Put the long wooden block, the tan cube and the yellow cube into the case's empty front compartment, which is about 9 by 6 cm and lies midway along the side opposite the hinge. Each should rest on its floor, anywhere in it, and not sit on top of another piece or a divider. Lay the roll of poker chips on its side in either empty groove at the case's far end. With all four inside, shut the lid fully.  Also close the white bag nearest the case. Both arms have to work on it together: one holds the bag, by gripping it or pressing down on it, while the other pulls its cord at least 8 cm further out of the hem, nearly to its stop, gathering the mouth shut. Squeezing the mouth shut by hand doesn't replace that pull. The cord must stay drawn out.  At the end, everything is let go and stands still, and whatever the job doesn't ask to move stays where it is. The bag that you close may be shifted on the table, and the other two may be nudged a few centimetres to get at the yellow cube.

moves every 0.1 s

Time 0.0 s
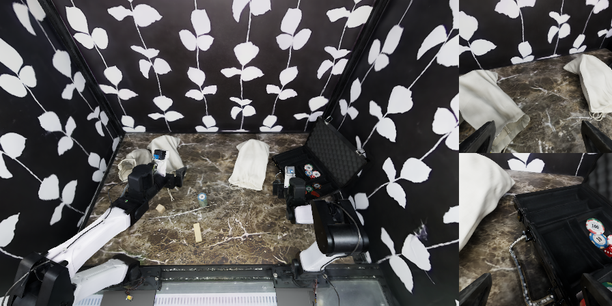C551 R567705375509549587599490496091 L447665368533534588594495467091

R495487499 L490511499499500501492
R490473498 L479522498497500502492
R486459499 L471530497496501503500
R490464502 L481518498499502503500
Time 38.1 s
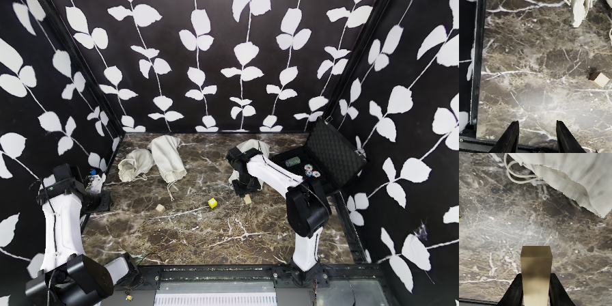C551 R518696350504600499596497529024 L387678331495595532599500516040

R534487512499496503500
R527488508499497503500
R525489508499496503500
R525490511500495504500
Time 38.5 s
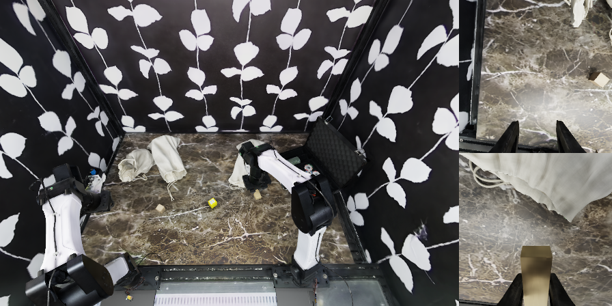C551 R528695355504600498596496529024 L387678331495595532599500516040

R531490516500495504500
R524490513501497504500
R522492514501496504500
R522497514500495503500
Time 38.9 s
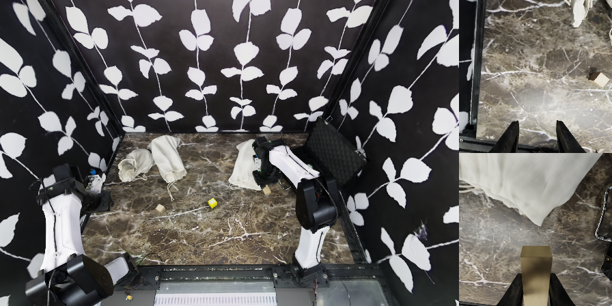C551 R539694360504600498595497530024 L387678331495595532599500516040

R529499519499495504500
R522500515499496503500
R522501515499496503500
R522500515499495504500
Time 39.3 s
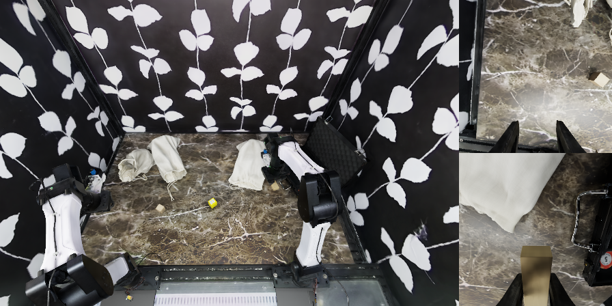C551 R548695366504600498595497531024 L387678331495595532599500516040

R529500521500495504500
R523500515500497504500
R522501514499496504500
R522501515499495504500
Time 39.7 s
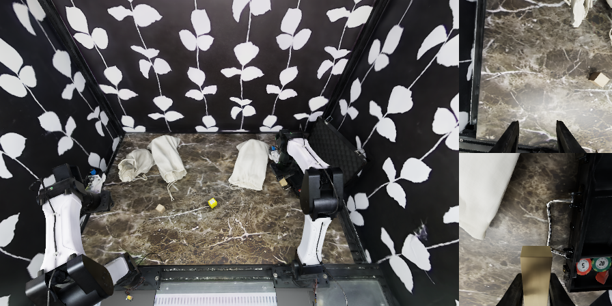C551 R559697372504600498594497533024 L387678331495595532599500516040

R527501521500495504500
R521501514500497504500
R522502512499497504500
R523503513499496504500
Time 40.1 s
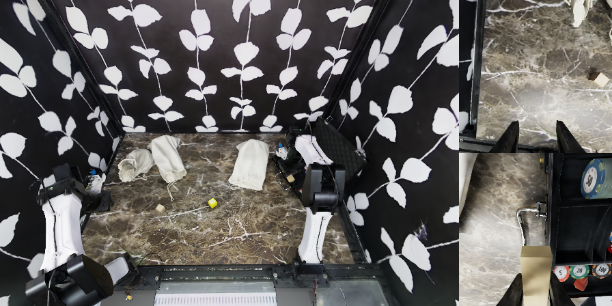C551 R569698378504600498594497535024 L387678331495595532599500516040

R526505518499496504500
R521504512499497504500
R518505508499497504500
R512504505499497504500
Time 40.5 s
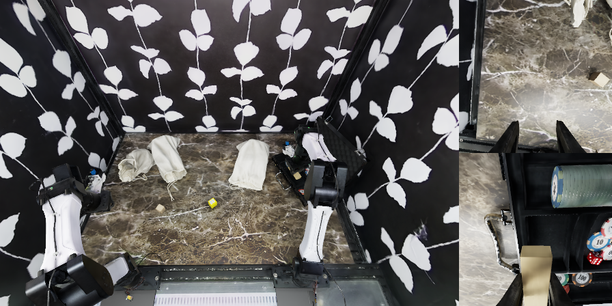C551 R577701383504600498594497535024 L387678331495595532599500516040

R510504507500498504500
R508505506500498504500
R508504504500499504500
R506502504500499504500
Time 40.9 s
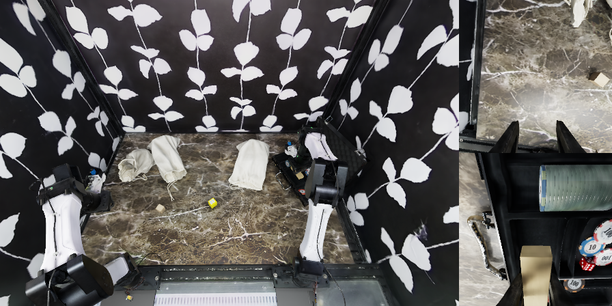C551 R581703385504600497593498537024 L387678331495595532599500516040

R504501505501499504500
R503501505501500504500
R503501504500500504500
R503502505501500504500
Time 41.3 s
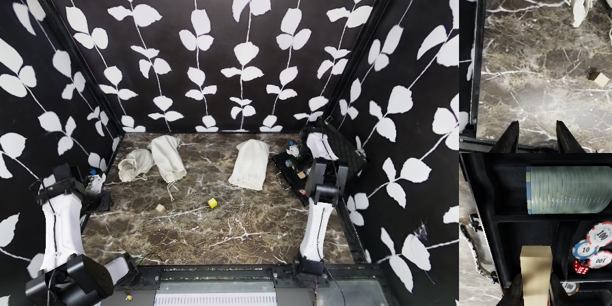C551 R584704386504600497593497537024 L387678331495595532599500516040

R501501503500500504500
R498499501500500504500
R496498502500500504500
R496498500500500504500
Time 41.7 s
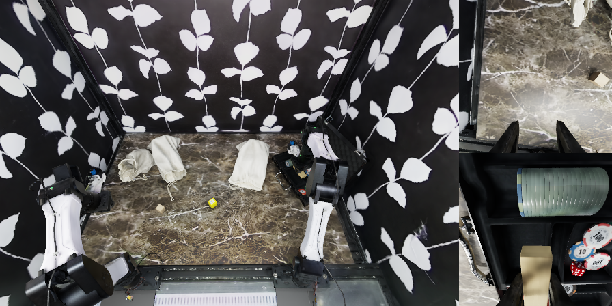C551 R585705387504600497593497537024 L387678331495595532599500516040

R496498500500500504500
R495499499500500504500
R495499499500500504500
R496499500500500503500
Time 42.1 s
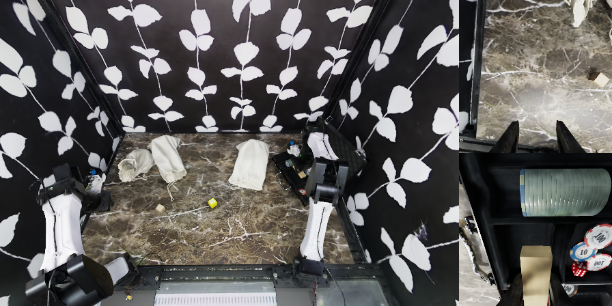C551 R585705387502600497593499537024 L387678331495595532599500516040

R497499500
hold
hold
hold
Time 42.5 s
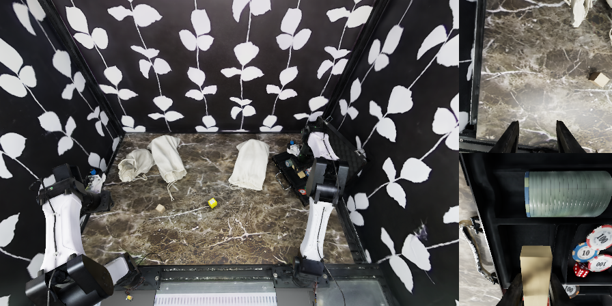C551 R584704387501600497593500537024 L387678331495595532599500516040

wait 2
R500510499500499500500
R499519498500497500500
R498526498500497500500
R498528498501497500500
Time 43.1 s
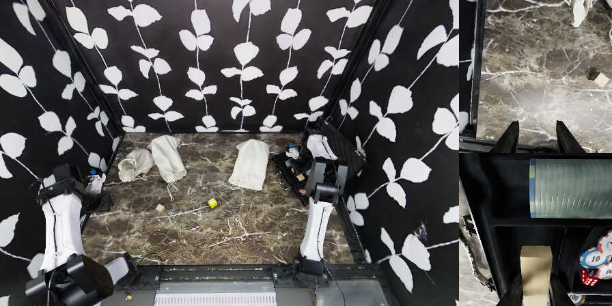C551 R584709385500600495592502539024 L387678331495595532599500516040

R499523503502497499500
R499520504503498499500
R500512506503499499514
R500508504502499499509
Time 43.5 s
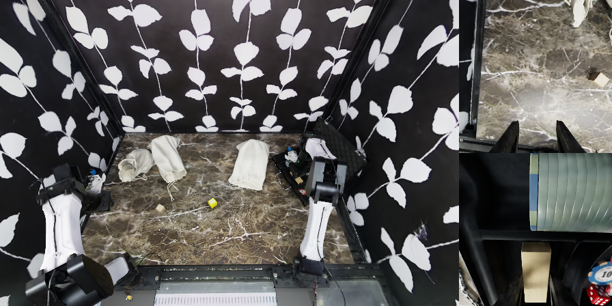C551 R584714386500600496592501540031 L387678331495595532599500516040

R499505503501499499505
R499505501
R499504501
R500504501
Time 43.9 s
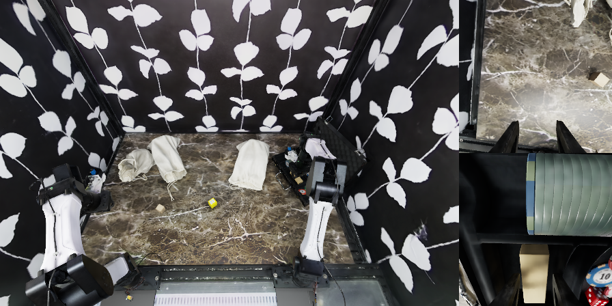C551 R584714386501600497592501540033 L387678331495595532599500516040

R500504500
R500503499
R500503498
R500495499501500497500
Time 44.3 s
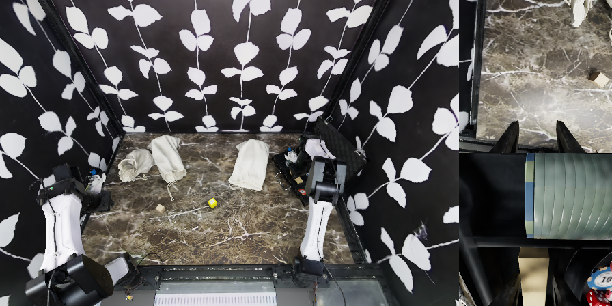C551 R584715386501600497592501540033 L387678331495595532599500516040

R500488499503500494500
R499488500506500487500
R499486502510500481500
R499486503512501477505
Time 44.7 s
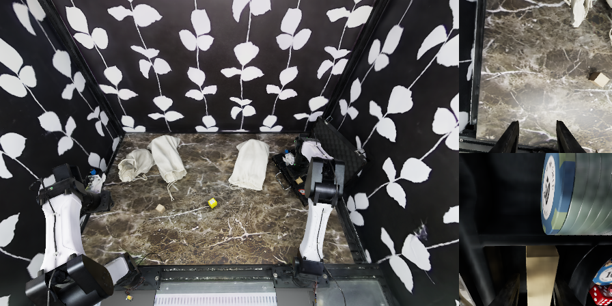C551 R583716384512599500590489542034 L387678331495595532599500516040

R502487506514502475505
R511489510512503481500
R513491511509502487500
R518492513506502493500
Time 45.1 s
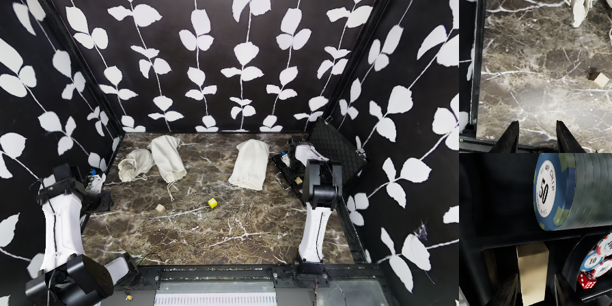C551 R584715385528596507587472541037 L387678331495595532599500516040

R521492512505502496500
R517493510503501497500
R515494509503502497500
R510494508503501498500
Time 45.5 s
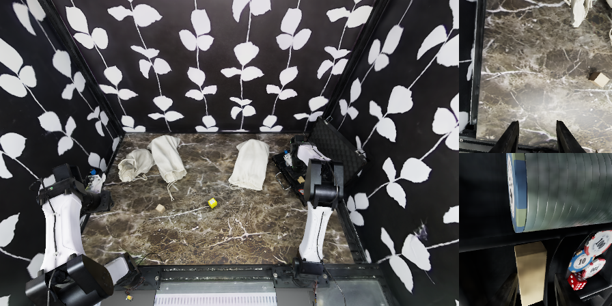C551 R587715386530595509586469540037 L387678331495595532599500516040

R501493506503501498500
R497493504503501498500
R496493503503501498500
R496487502503501498500
R496481502503501498500
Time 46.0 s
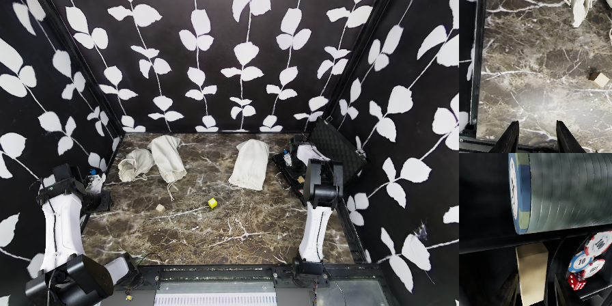C551 R587715387531595509586469540037 L387678331495595532599500516040

R497481502503501499500
R499481502503502499500
R500481503504502499500
R500481503504502499500
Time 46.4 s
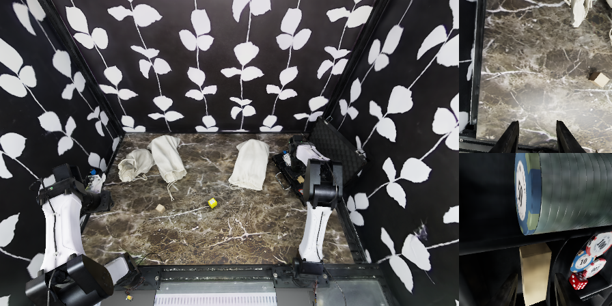C551 R586715386531595509586469540037 L387678331495595532599500516040

R500481503504501499500
R500481503504501499500
R500482504504501499500
R500485505504501499500
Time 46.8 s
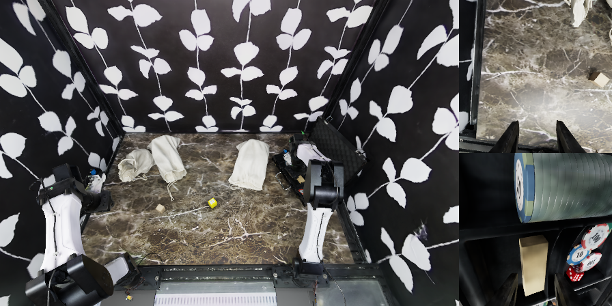C551 R586711386531595509586468539037 L387678331495595532599500516040

R500491505
R501497502
hold
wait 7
R496480498
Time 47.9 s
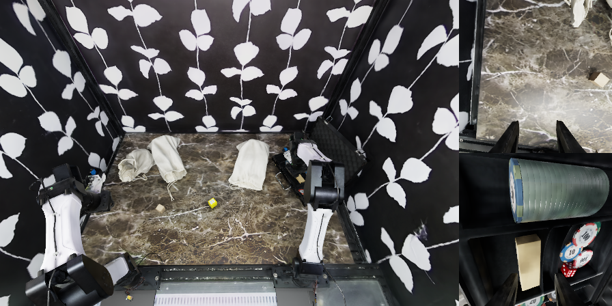C551 R586709387531594511586467539037 L387678331495595532599500516040

R492458497500499500500
R479457493501496502500
R466466487503494503500
R456484479501492505500
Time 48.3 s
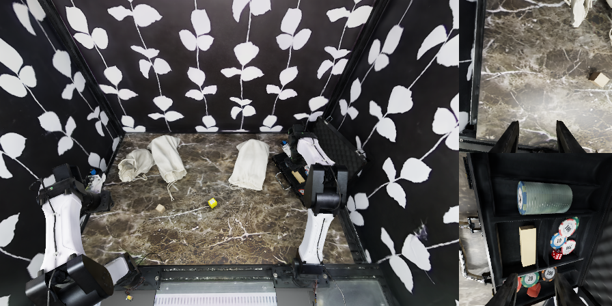C551 R580696386531594517584465540037 L387678331495595532599500516040

R465501480498494505500
R466507482498495506505
R464506483499495506505
R458502481501494506500
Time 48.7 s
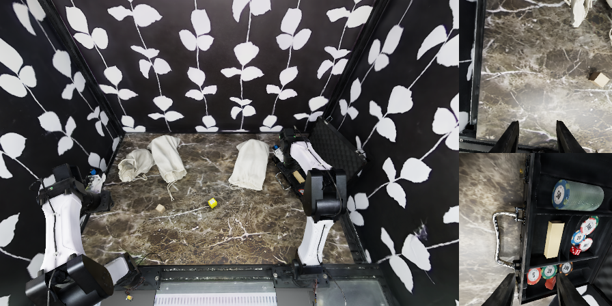C551 R570696380527595517582468547042 L387678331495595532599500516040

R464499488502494506500
R464499490503495506500
R463501489503495507500
R458502485503494507500
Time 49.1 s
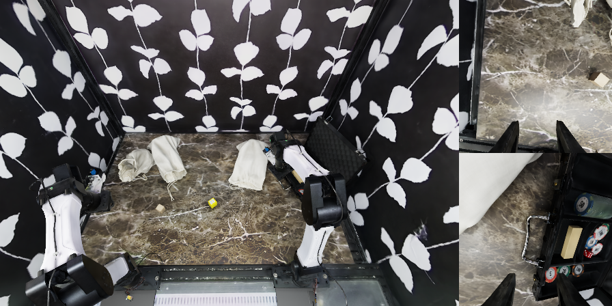C551 R559695376522595521580470552042 L387678331495595532599500516040

R465501488502495506500
R464500490503495506505
R464501489503495507505
R458502484502494507500
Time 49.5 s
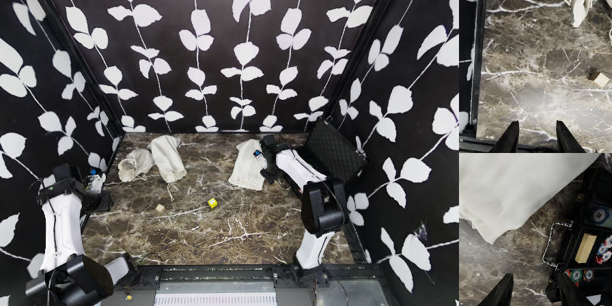C551 R548694372517595524577472557046 L387678331495595532599500516040

R465501488502495506500
R464501489502495506500
R464502488502495507500
R459502484502494507500
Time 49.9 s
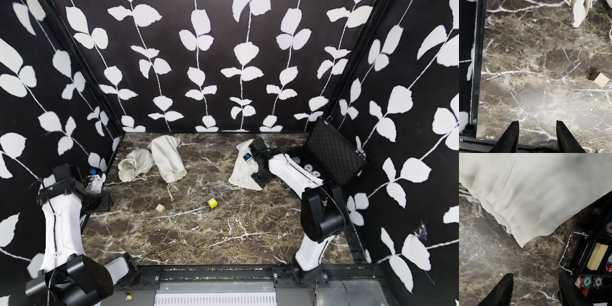C551 R537693367512595527574473562046 L387678331495595532599500516040

R465501487502495506500
R465501488502495506505
R464501488502496507505
R457502485502494507500
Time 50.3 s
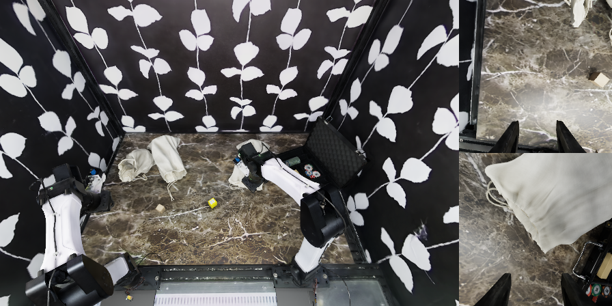C551 R526692363506595530570475566051 L387678331495595532599500516040

R465502488502495506500
R465502490502496506500
R464503490501497507500
R457503489501496507500
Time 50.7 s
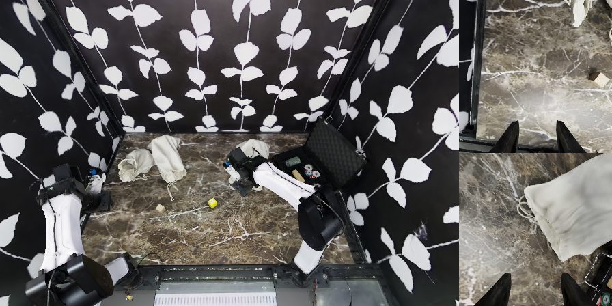C551 R516692359500595532567476570051 L387678331495595532599500516040

R463503491501496506500
R462504494500497507500
R459506497500498507500
R450507496499498508500
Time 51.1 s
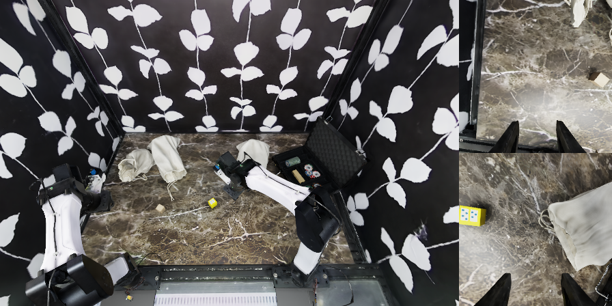C551 R507691356495594533565478572051 L387678331495595532599500516040

R459508497499498507500
R460509497498499507500
R458509497498499507500
R450509496498498507500
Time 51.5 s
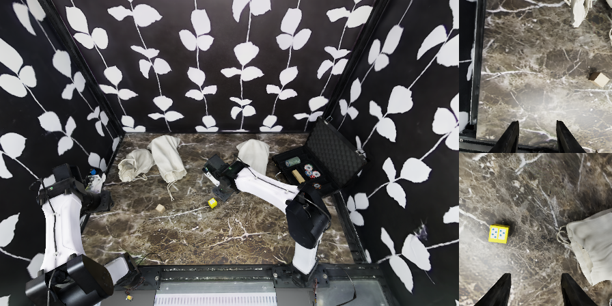C551 R493692354489594533564481574051 L387678331495595532599500516040

R458510495499497506500
R460510495498498506506
R459510496498498507506
R450510496498498508500
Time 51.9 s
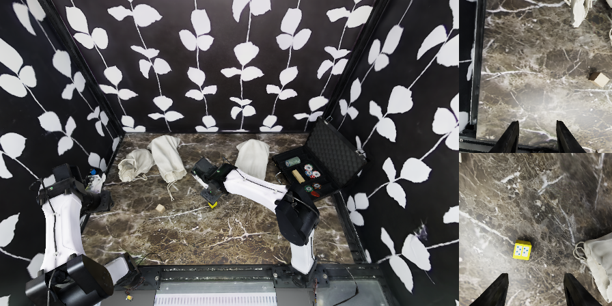C551 R482692352484593532563484576056 L387678331495595532599500516040

R459511495498498506500
R458511494498497506500
R457511495498497506500
R450511494498497507500
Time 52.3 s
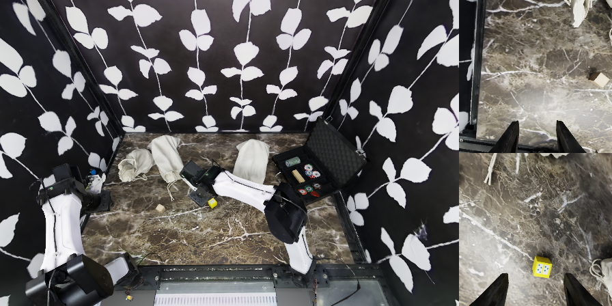C551 R470693350479593531561487578057 L387678331495595532599500516040

R459512494498498506500
R460512493498498506500
R458512494498497506500
R450512494498497507500
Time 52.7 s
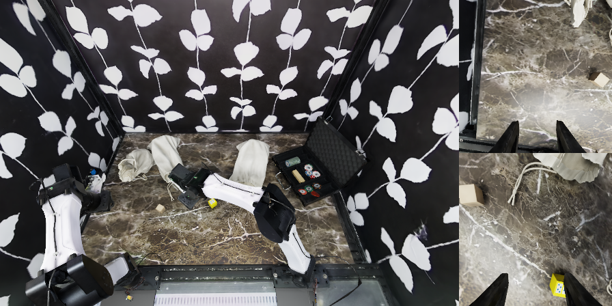C551 R460694348474592531559490580057 L387678331495595532599500516040

R459513493498497506500
R460516491497497506500
R459517491497496506500
R453517493497496507500
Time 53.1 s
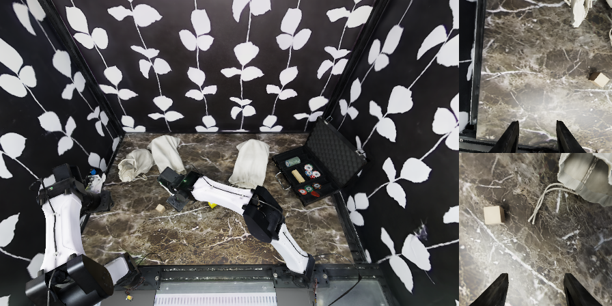C551 R447696346468590529557494582057 L387678331495595532599500516040

R460516492497496506500
R465518491497497504500
R471519492497498503500
R473519493498498502500
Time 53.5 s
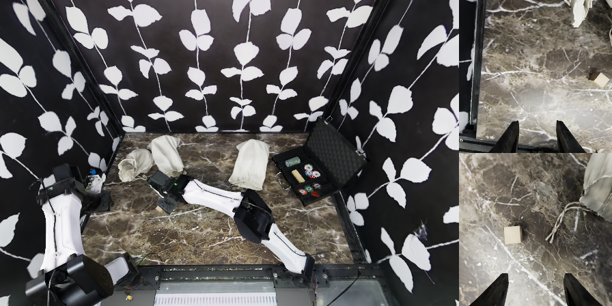C551 R438697344463589528555496583057 L387678331495595532599500516040

R478522492497498501500
R482521493497498500500
R485520493497499500500
R486519494497499500500
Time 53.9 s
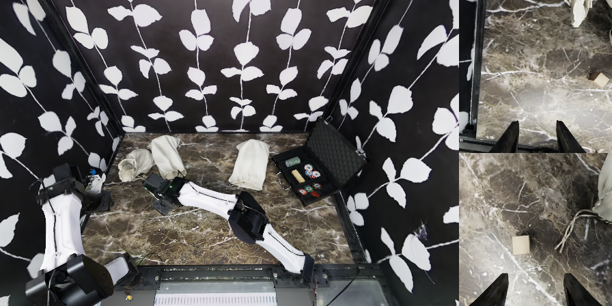C551 R433699343462588528555497584057 L387678331495595532599500516040

R487519493497499500500
R487519493497498500500
R488520493497498499500
R490519493497498499500
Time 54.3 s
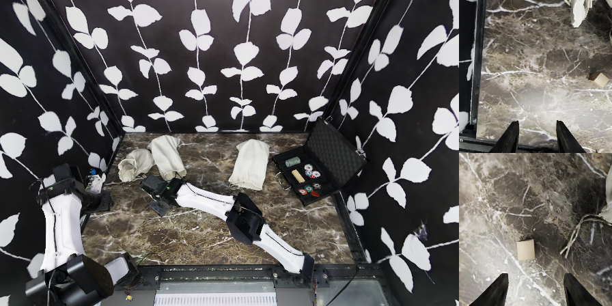C551 R430700343461588528554498584057 L387678331495595532599500516040

R492518494497499499500
R495517494497499499500
R495516495497499499500
R495516495
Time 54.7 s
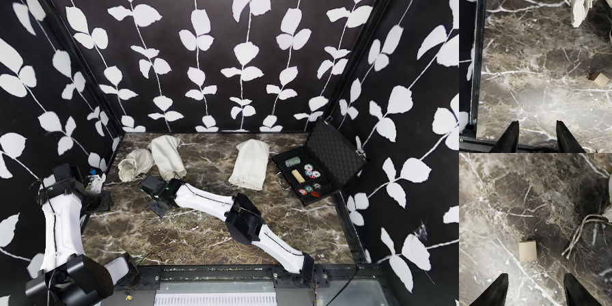C551 R430700342461588527554498584057 L387678331495595532599500516040

R495516495
R496515495
R497510497
R497502499
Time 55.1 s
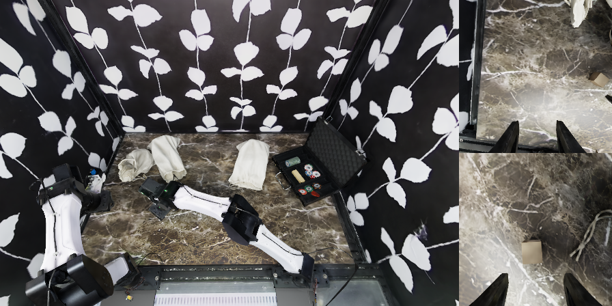C551 R429705341463590524553499585057 L387678331495595532599500516040

R498498501
R498497502
R499498501
R499498501
R499498501
